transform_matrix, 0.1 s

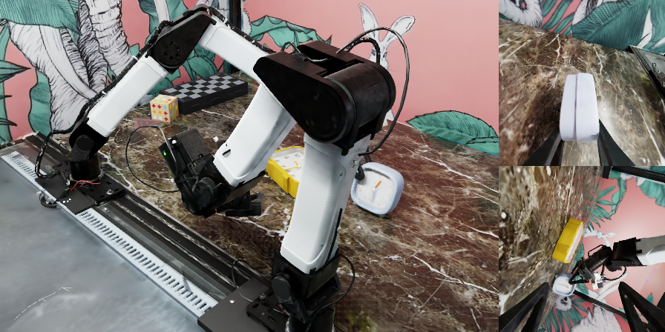R 159 -47 109, 94 23 -26, 17 34 92, 93. L 353 -166 71, -10 -85 -51, -97 -4 25, 38. Camera -406 -567 579, 62 59 -51, 69 -73 0
right matrix: -0.302 0.172 0.938 0.159 0.912 0.340 0.231 -0.047 -0.279 0.925 -0.259 0.109; gripper: 0.093
left matrix: 0.233 -0.967 -0.102 0.353 -0.520 -0.036 -0.853 -0.166 0.821 0.252 -0.512 0.071; gripper: 0.038

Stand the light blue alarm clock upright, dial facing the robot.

right matrix: -0.302 0.172 0.938 0.159 0.913 0.337 0.232 -0.047 -0.276 0.926 -0.259 0.109; gripper: 0.094
left matrix: 0.231 -0.965 -0.121 0.348 -0.515 -0.016 -0.857 -0.168 0.825 0.260 -0.501 0.059; gripper: 0.028
